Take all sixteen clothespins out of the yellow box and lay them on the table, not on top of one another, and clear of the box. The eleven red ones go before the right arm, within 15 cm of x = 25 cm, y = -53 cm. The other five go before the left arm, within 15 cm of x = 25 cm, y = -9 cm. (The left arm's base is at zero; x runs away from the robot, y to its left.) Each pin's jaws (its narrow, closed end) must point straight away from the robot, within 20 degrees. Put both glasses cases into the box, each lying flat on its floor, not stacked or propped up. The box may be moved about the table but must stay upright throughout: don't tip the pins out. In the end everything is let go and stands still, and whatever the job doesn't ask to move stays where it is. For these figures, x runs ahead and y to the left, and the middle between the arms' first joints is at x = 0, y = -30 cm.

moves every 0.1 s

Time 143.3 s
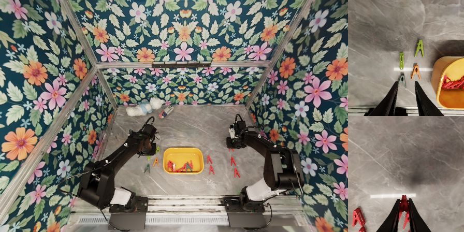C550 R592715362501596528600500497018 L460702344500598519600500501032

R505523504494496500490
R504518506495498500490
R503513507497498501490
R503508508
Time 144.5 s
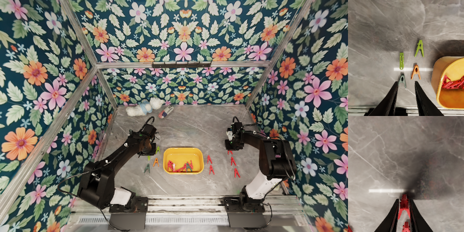C550 R592723362500598519600499501028 L460702344500598519600500501032

R503502505499500501513
R502503505
R502503503
R500502501
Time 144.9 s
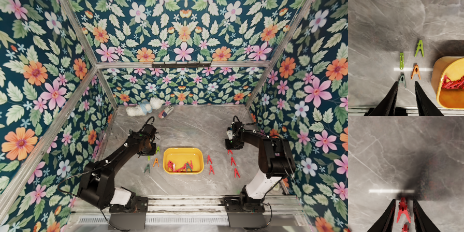C550 R593724363500598519600500501034 L460702344500598519600500501032

hold
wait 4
R500493499503501500500
R501486500505501500500
R494475496508497500500
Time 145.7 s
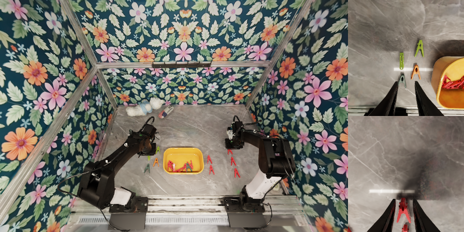C550 R592723364499598521600500501034 L460702344500598519600500501032

R487467492510493500500
R474470486508487500494
R464478482505482500494
R465490481501483500500
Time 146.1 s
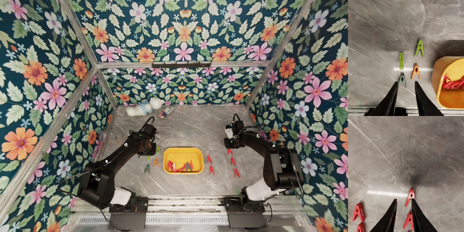C550 R585713362496596529599500513029 L460702344500598519600500501032

R466492479499482500500
R466490478500481500500
R469490480500483501500
R467489479501482501500
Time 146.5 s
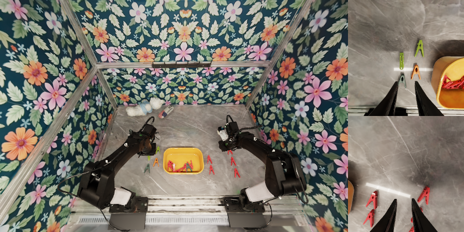C550 R575710357491596528595500531029 L460702344500598519600500501032

R466489478500481501500
R469491480500483500500
R467489479500482501500
R466487479501481501500
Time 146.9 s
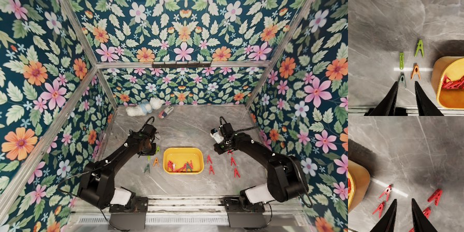C550 R565708352486596525588501548029 L460702344500598519600500501032

R470487483501484501500
R467484484502482502500
R464483485503481502500
R468485486503483502500
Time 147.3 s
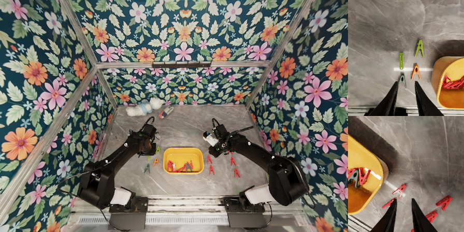C550 R554705347481596521577501564029 L460702344500598519600500501032

R466488484502482502500
R464490483502482502500
R467492485502484502500
R465494485502483503500
